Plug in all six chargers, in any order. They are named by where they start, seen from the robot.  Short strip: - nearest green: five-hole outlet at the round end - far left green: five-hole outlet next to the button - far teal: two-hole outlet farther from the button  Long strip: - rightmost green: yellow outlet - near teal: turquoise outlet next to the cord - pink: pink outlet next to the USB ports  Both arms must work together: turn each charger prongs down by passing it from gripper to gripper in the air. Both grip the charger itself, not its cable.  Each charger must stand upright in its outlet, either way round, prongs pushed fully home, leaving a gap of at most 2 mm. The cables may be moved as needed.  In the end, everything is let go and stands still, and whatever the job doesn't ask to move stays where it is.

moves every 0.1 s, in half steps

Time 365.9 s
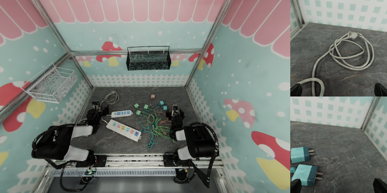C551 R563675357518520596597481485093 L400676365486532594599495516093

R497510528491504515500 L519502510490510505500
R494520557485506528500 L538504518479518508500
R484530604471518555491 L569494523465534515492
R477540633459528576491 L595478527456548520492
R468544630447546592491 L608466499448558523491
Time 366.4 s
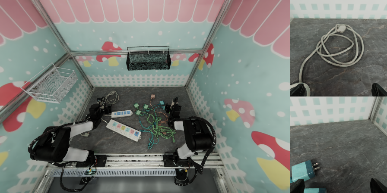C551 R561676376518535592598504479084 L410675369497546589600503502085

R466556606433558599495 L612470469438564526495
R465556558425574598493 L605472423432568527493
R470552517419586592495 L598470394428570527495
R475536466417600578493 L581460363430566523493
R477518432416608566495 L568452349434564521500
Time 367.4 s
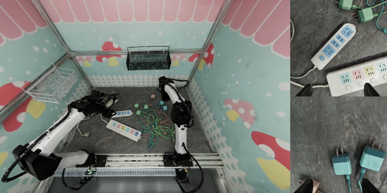C551 R548676383525595518503518402062 L436654338527589537576504435065

R514590398445546487495 L502486440480514502500
R513552430465524489500 L502490464488508499500
R510518455479512490500 L506486477494506499500
R508504463485506491500 L507482485498506496500
R507502467485502491500 L507482487500506496500
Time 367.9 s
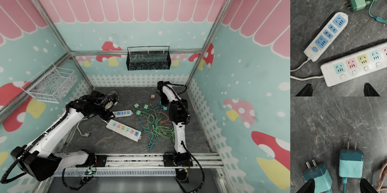C551 R548684377528596501489505401058 L436654333527592530574501432065

R507502469485502491500 L507486491
R507502469485500491500 L505490491
R507502473487500493500 L504494496
R506504481489500495500 L502494498
R505504487494500497500
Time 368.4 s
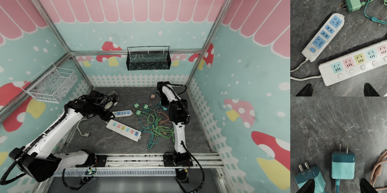C551 R549684373530595496488500401058 L437652332528591529572500431065

R503504494
hold
hold
hold
R502504498
R504508496500502504500
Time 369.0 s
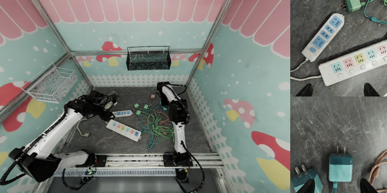C551 R550685372531595494488498401058 L436652332528591529572500431065

R504510496503504506500
R504506500505504510500
R504502504509506511500
R503494506511506513500
R505502510511506513500
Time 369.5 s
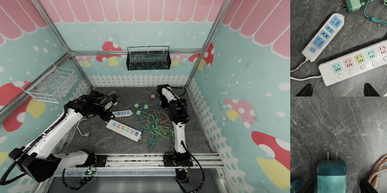C551 R550691369531595490487493401058 L436652332528591529572500431065

R507504513513506511500
R505502514515504511500
R503500514515502511500
R502494516515502511500
R500488520517502508500
